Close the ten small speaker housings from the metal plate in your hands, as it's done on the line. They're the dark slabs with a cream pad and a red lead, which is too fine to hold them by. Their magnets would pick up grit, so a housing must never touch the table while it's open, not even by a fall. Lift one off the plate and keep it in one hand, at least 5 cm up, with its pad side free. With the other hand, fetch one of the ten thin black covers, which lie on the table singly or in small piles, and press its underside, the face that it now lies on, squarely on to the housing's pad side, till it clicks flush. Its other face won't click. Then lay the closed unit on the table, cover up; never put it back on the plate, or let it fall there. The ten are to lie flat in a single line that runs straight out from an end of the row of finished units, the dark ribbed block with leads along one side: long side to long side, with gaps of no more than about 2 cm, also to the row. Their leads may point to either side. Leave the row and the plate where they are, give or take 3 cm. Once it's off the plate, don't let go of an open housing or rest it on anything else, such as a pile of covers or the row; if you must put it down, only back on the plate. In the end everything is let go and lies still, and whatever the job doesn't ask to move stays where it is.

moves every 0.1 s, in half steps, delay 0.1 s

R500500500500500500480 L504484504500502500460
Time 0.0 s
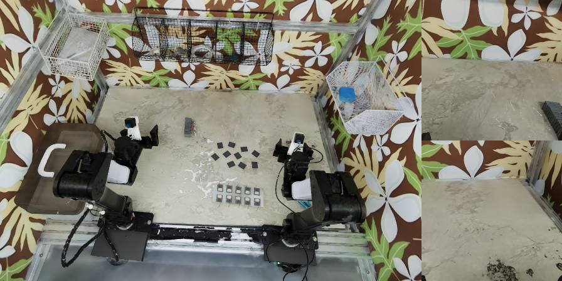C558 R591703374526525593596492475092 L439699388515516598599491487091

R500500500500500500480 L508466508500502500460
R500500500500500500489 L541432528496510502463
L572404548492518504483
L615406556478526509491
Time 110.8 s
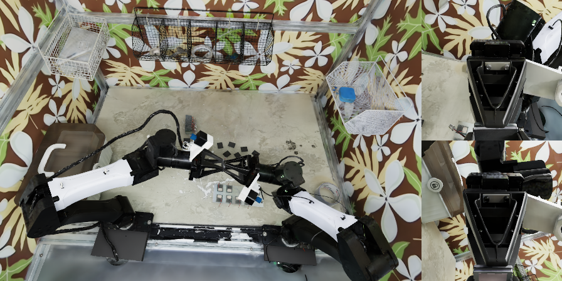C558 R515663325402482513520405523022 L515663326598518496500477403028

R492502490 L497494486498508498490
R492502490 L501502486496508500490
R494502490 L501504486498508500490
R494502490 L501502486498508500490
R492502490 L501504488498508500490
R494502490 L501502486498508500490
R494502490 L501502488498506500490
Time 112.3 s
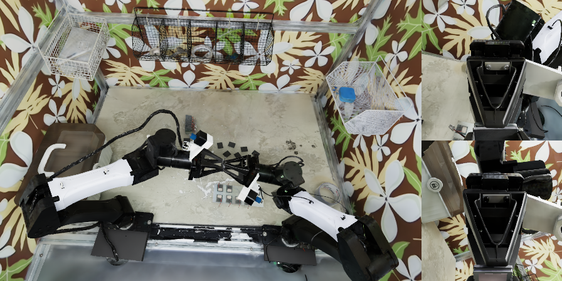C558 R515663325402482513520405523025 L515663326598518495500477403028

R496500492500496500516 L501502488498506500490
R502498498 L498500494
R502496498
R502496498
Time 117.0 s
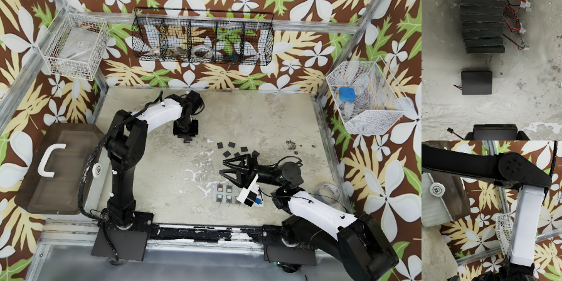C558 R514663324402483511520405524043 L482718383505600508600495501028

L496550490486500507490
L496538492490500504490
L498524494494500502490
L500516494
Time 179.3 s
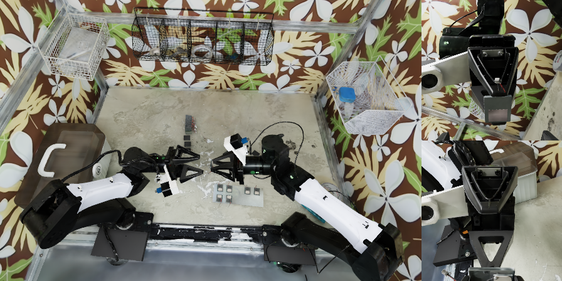C558 R507661325403522509515527595028 L499662328598483491514595474064

R502492500
hold
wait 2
R490500500
R482504501
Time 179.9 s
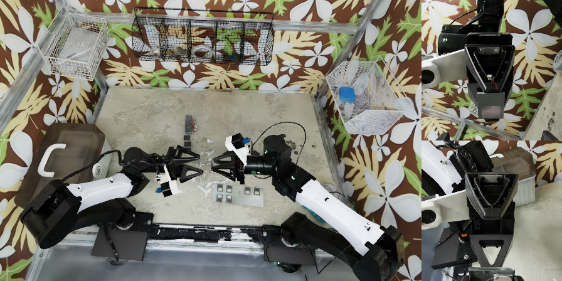C558 R507660325403520510515525596028 L499662328598483491514595474064

R474506501
R470508503
R472508505
R474506505
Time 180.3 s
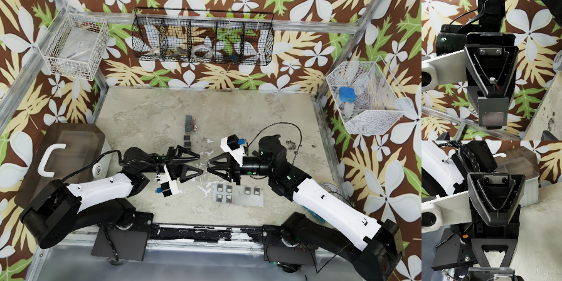C558 R503661325402520508514525596028 L499662328598483491514595474064

R478504507
R480504507
R482502507
R484502505
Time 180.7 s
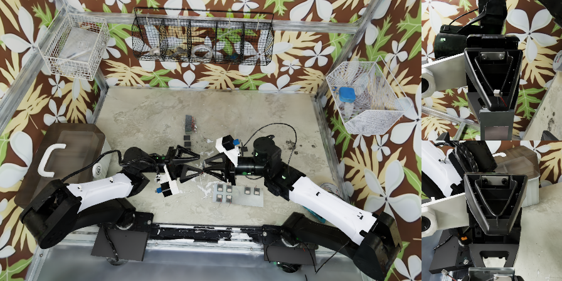C558 R500662325403521509514525596028 L499662328598483491514595474064

R484502503
R486500503
R488500503
R490500502
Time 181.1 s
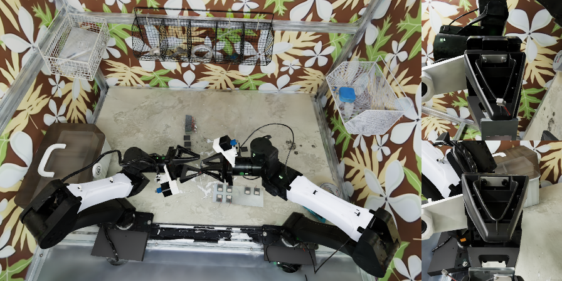C558 R499663325403520509514525596028 L499662328598483491514595474064

R492500502
R492498502
R494500502
R494500502
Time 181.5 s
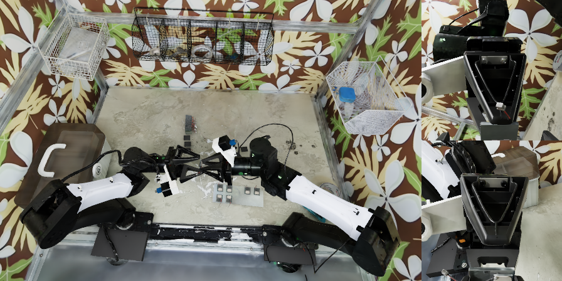C558 R498663325403520510515525596028 L499662328598483491514595474064

R496498500
R498496500
R498494500
R498494502
R498494502
R500494500
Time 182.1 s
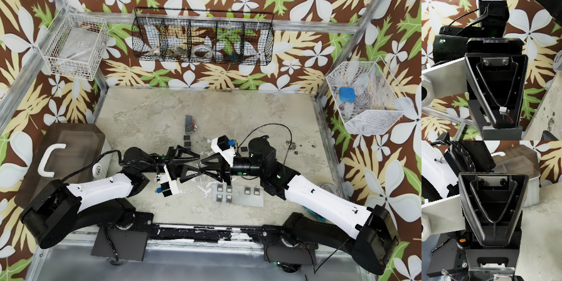C558 R498663325403521509514525596028 L499662328598483491514595474064

R500496500
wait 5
R502500500
hold
R504500500
R506500502
R506500502
R506500504
R504500502
R504500502
R504500502
R504500504
R504500500
hold
hold
hold
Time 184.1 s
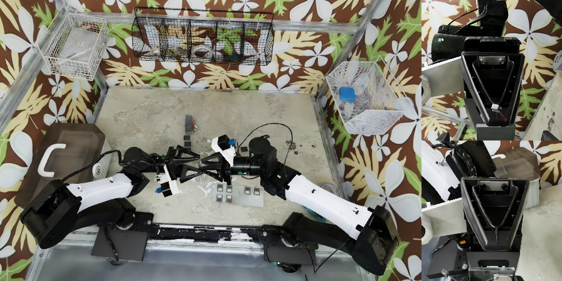C558 R498662325402520509514525596028 L499662328598483491514595474064

hold
hold
hold
hold
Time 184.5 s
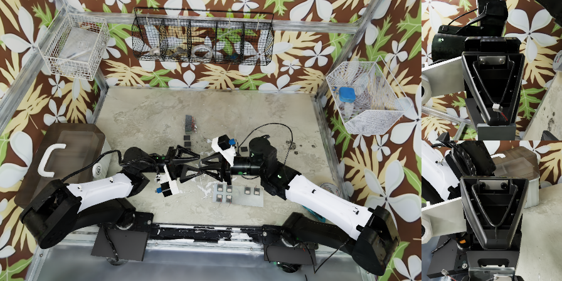C558 R498662325403520510515525596028 L499662328598483491514595474064

L500500500500500500460
L500500500500500500460
L500500500500500500464
L500500500500500500484
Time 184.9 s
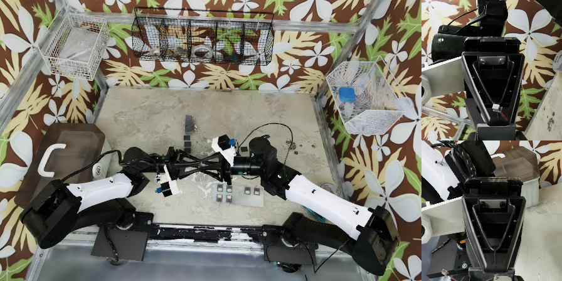C558 R498662326403520510515525596028 L499663328598483491514595474023

L500498500502500500488
L500498500502500500488
L500498500502500500488
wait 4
R500502500500500500514
R500502500500500500513
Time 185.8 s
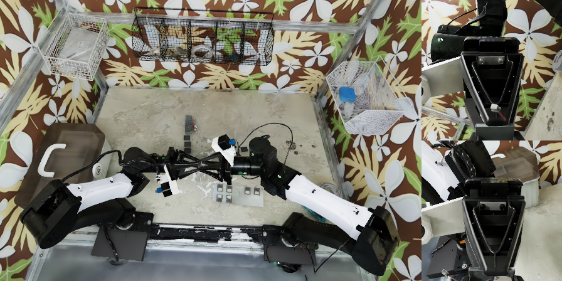C558 R498662326403520510515525596029 L499663328598483491514595474022

R500502500500500500510
L500496500
L498496500
L498496500
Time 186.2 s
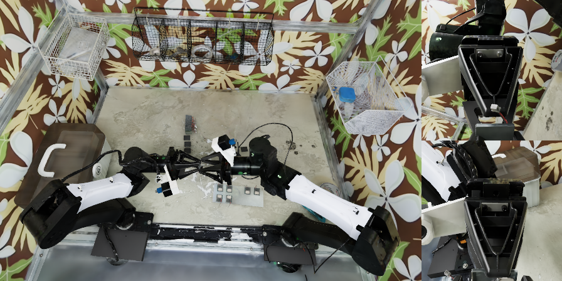C558 R498662325402520509514525596040 L499663328598484491514595474022

R512498501 L500496498
R522496501 L500496498
R542490498 L500496498
R556488491
R549494488
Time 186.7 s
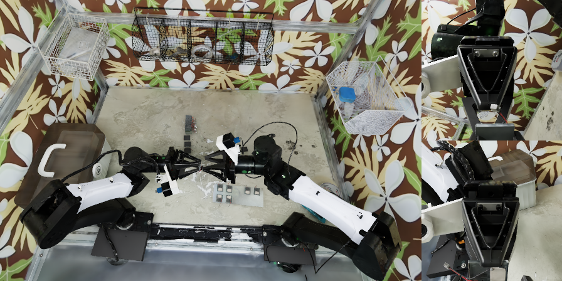C558 R502660327402519511516525596040 L499663328598483491514596474022

R537506486496496496500
R517516487494494494500
R508520492494496494500
R504516492496496496500
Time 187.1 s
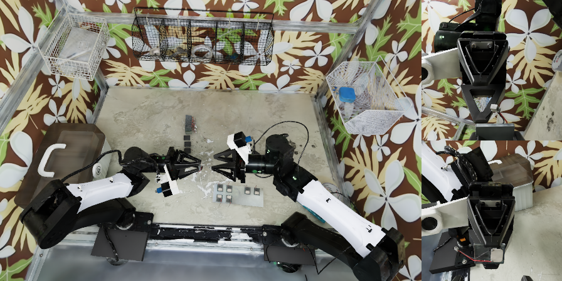C558 R508658326402518511516524596040 L499663328598483491514596474022

R502512494
R502512496
R502510498
R502510498
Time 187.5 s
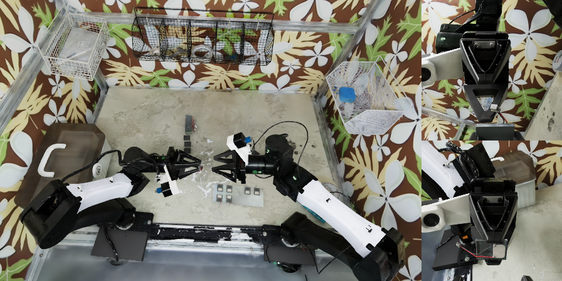C558 R508659325402519510514525596040 L499662328598483491514596474022

R502508498
R502504498
hold
hold
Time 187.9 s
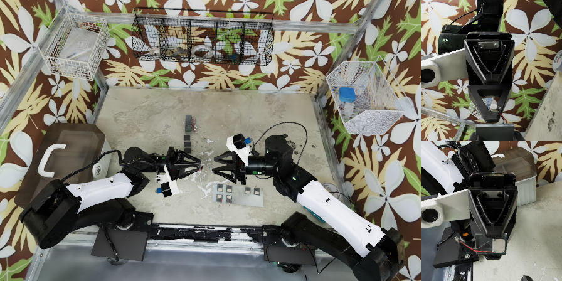C558 R508660325402520509514526596040 L499662328598483491514596474022

hold
hold
hold
R499502518496506494514
R498506534490512491514
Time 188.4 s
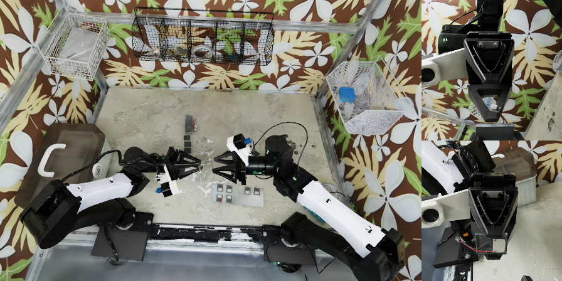C558 R508660325403520509515526596043 L499662328598483491514596474022

R502516580479530479508
R506520620470546469500
R520536651462560458500
R534556661455568448500
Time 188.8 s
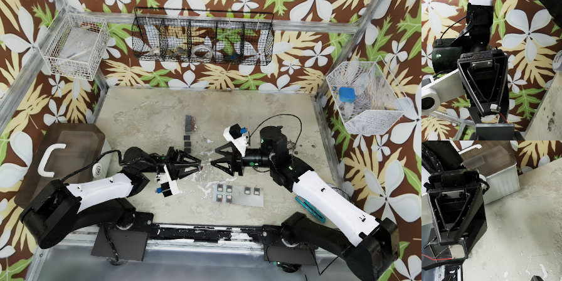C558 R508663337407532519529533590054 L499662328598483491514596474022

R558582655449570442500
R575596646447572437500
R597610629447570433500
R608614615448568430500
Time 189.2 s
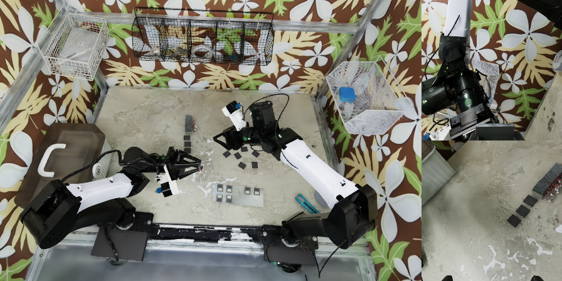C558 R514673362429561535565538565054 L499662328598483491514596474022

R623620594448564428500
R632622580448560426500
R631624558452552430500
R626624542457546434500
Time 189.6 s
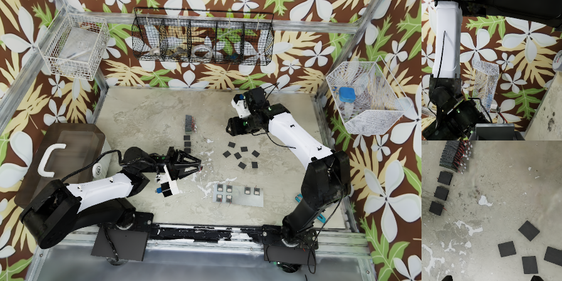C558 R530691380465588532591524533054 L499662328598483491514596474022

R595614515465532450500
R562598503472520463500
R534568496481512475500
R520550497487508483500
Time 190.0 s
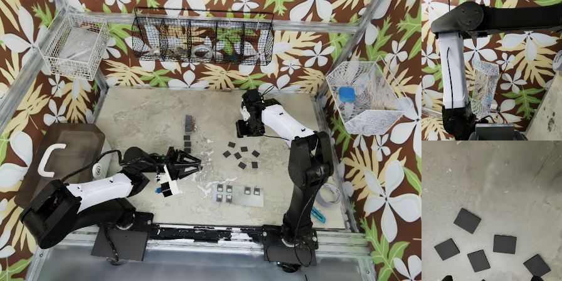C558 R543709383489598518598508517054 L499662328598483491514596474022

R512530499491506488500
R510516502496504490500
R508510502498504492500
R508508502498504492500
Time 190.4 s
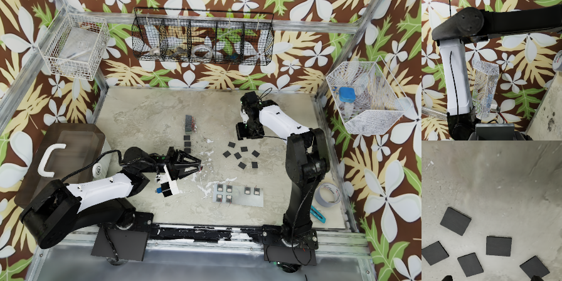C558 R544713383493599515599505516054 L499662328598483491514596474022

R508508500498504492500
R506510500498504492500
R506508502498504494500
R504506502
hold
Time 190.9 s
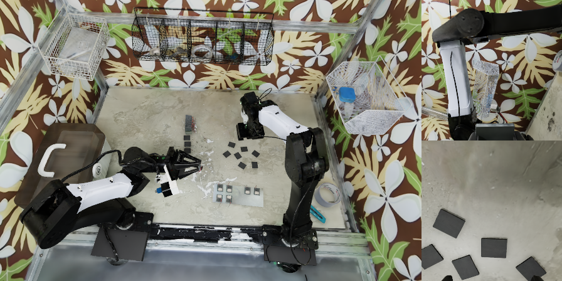C558 R545715383495599514599503514054 L499662328598483491514596474022

hold
hold
hold
hold
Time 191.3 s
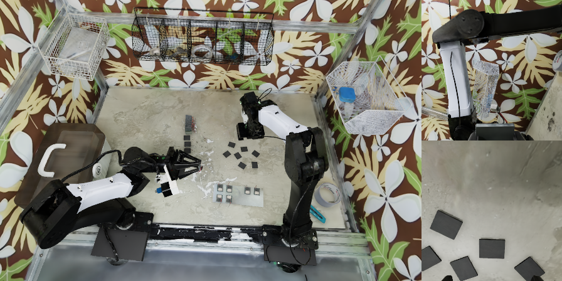C558 R545715384496599514599502513054 L499662328598483491514596474022

hold
R496516498494500498492
R494534496490500498492
R496558492484500495500
R497576482480500493500
R497568482482500495500
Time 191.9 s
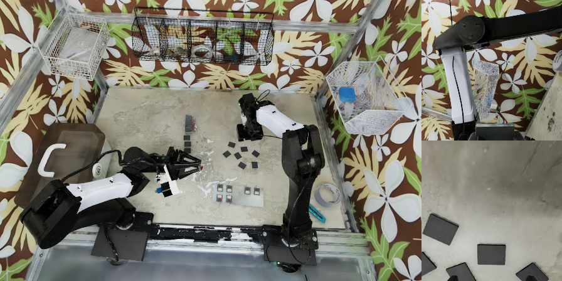C558 R545720383498600509599501513047 L499662328598483491514596474022

R497552484486500497500
R495534488490498498500
R496526490492498498500
R496522492494498498500
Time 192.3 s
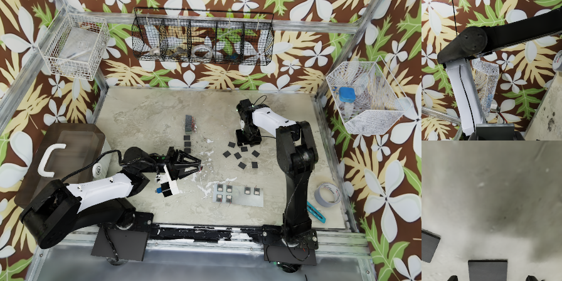C558 R546728381501600501599499512047 L499662328598483491514596474022

R496518492494498498500
R496516492
R496514492
R496514492
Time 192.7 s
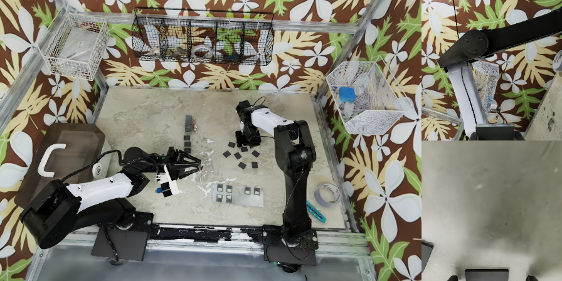C558 R546731381501600499599499512047 L499662328598483491514596474022

R496516492
R496516492
R496514492
R496512490
R496512490
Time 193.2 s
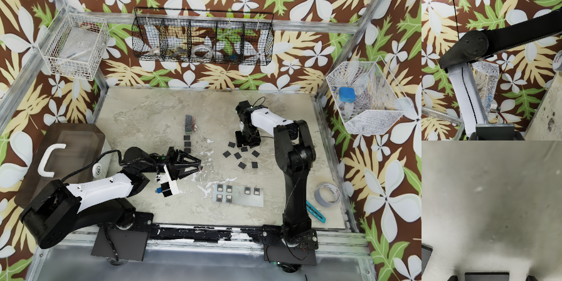C558 R546731381501600499599499512047 L499662328598483491514596474022

R496512490
R498512490
R500508490
R500508490
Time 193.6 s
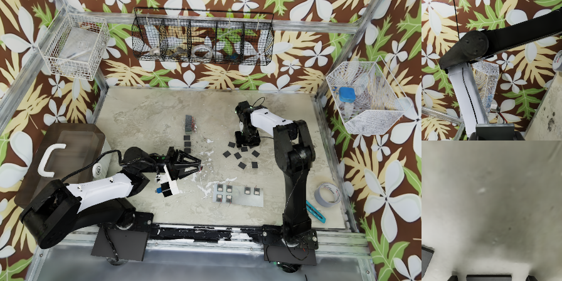C558 R545731381501600499599499512047 L499662328598483491514596474022

R500508490
R500508492
R500508492
R500508492
R500508492
R500508492
R500508492
R500508492
R500508492496500500484
R500508492496500500484
R504508492496500498492
R506508492
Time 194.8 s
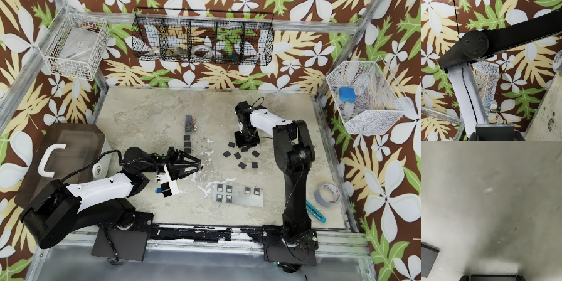C558 R545731381501600499599499513031 L499662328598483491514596474022

R506506492
R506508492
R506508492496500498494
R506508492496500498494
R506508492
R506508492
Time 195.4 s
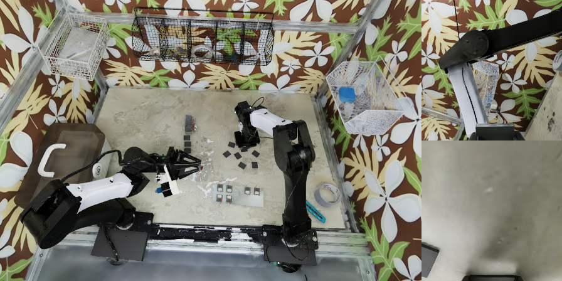C558 R545731381501600499599499513028 L499662328598483491514596474022

R506508492
R506508492
R504492498500500500488
R502478502504500502488
R496434508510500505488
R491392516516500509490
R474338509525494525490
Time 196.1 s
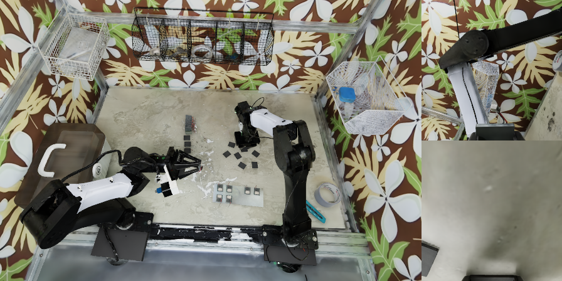C558 R545731381501600499599499513028 L499662328598483491514596474022

R454292506534490540490
R435272489543482558490
R424276470545474568490
R419298440548464574490
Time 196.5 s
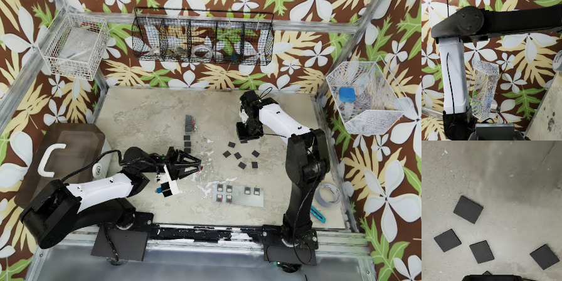C558 R540707380485598513598513517028 L499662328598483491514596474022

R416318422550456576490
R415330408556450577490
R415328404564444581490
R421334394572438581490
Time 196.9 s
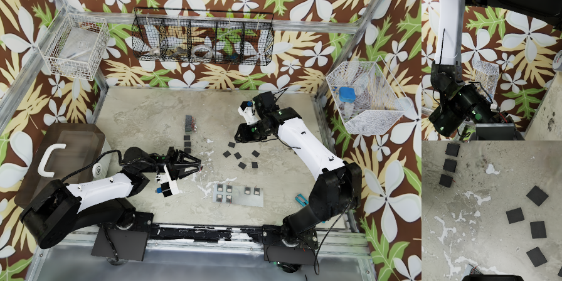C558 R531685365452584525585538537028 L499662328598483491514596474022

R424338384576434578490
R434354373580432574490
R439366363582428572490
R445388367579432564490
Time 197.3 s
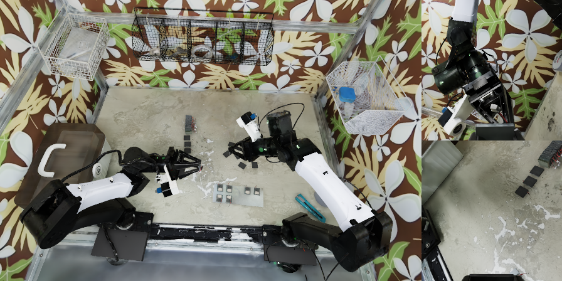C558 R523671345421555526555548568028 L499662328598483491514596474022

R450402372579434558490
R444418415564452545490
R440430453550468534490
R447432485537484524490
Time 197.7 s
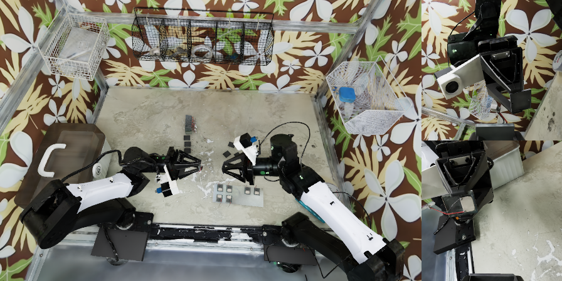C558 R515667326405531511523536590028 L499662328598483491514596474022

R460440502527494519490
R483448511521502515490
R494444508521504515490
R500446506519502515490
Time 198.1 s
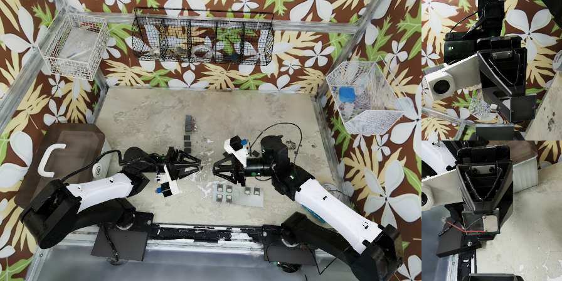C558 R508666325404527507516532593028 L499662328598483491514596474022

R500448502517502513490
R500452500517500513490
R502454500515500513490
R502456500515500511490
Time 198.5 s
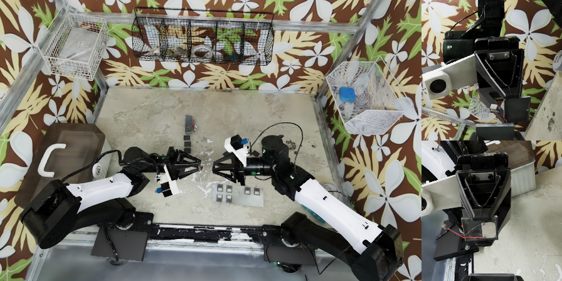C558 R508664325404525509516530594028 L499662328598483491514596474022

R502466500510500507490
R500478500506500506490
R500486502
R500488502
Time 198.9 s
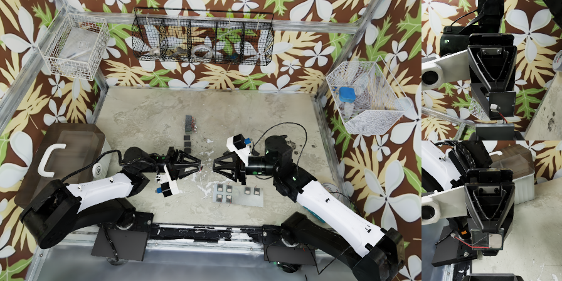C558 R508661325403521510515526595028 L499662328598483491514596474022

R500492500
R500494500
hold
hold
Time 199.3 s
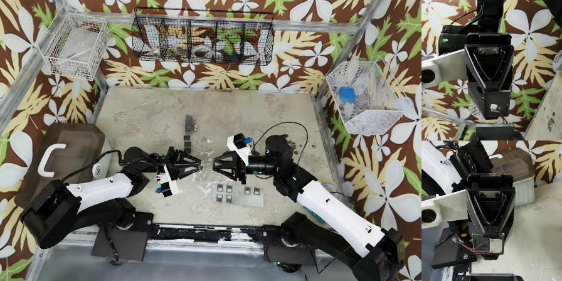C558 R508660325403520510515525596028 L499662328598483491514596474022

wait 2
R494498500
R486498501498500502490
R480498501498500504490
R474502503498500504490
R476506505
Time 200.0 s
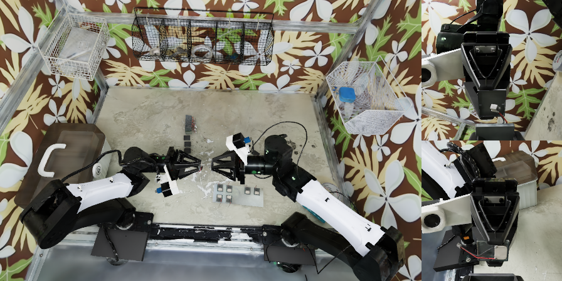C558 R507658325402518509513526596028 L499662328598483491514596474022

R478508507498504502490
R480510507
R482512507
R484514509
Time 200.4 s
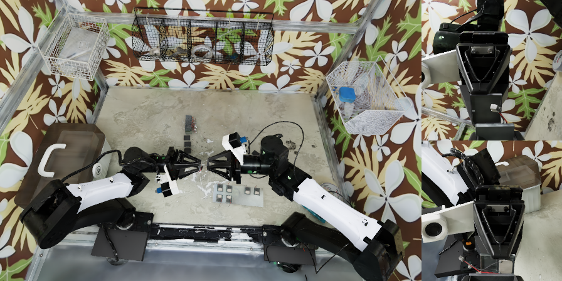C558 R504658325402516508512526596028 L499662328598483491514596474022

R486516507
R488516507
R490514504
R492512504
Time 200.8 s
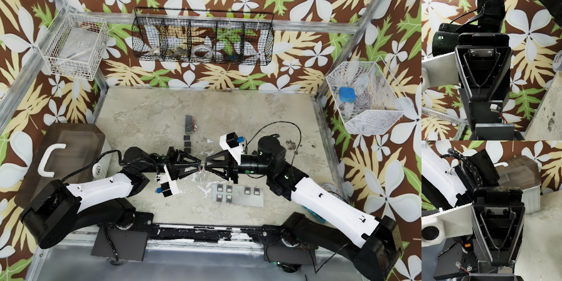C558 R502658325402516509513526596028 L499662328598483491514596474022

R494514504
R494514504
R496514504
R496514504
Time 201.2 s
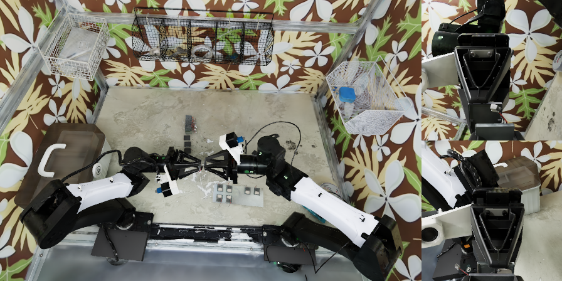C558 R502658325402516509513526596028 L499662328598483491514596474022

R496512502
R498510500
R500508500
R500508500
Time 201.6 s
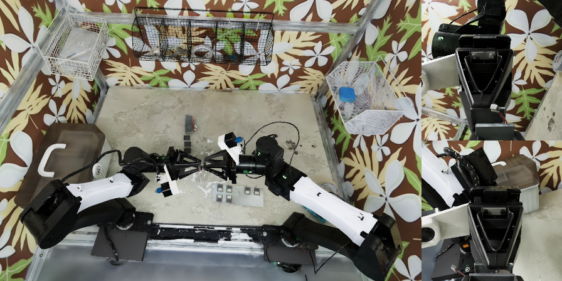C558 R501659326402516510514526596028 L499662328598483491514596474022

R500506500
R500508500
R500508500
R502506500
R502504500
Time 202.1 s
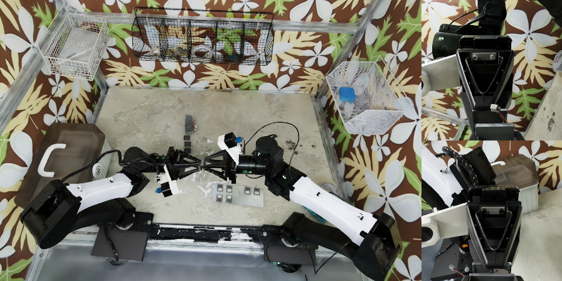C558 R501659326402517510514526595028 L499662328598483491514596474022

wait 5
R500500500
R498502500
R496502500
R494502500
R492502500
R490502498
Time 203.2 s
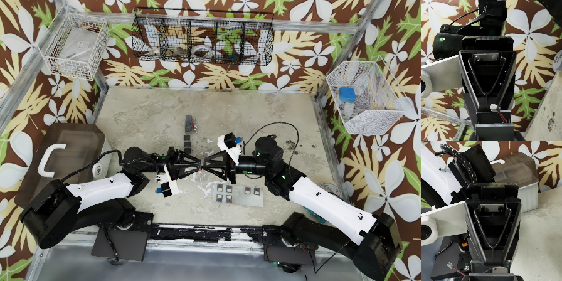C558 R501660326402517510515527595028 L499662328598483491514596474022

R488502499
R488502497
R484504499
R478506501
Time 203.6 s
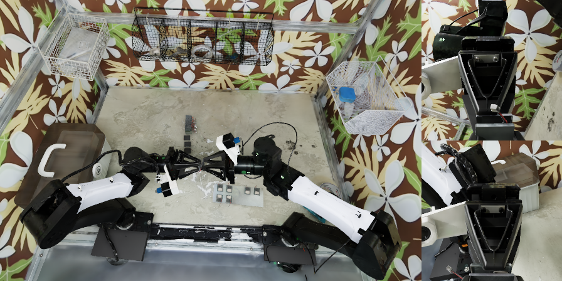C558 R500660326402517510514526595028 L499663328598483491514596474022

R472508501
R468508498
R468508498 L502498496
R466504494 L502498494
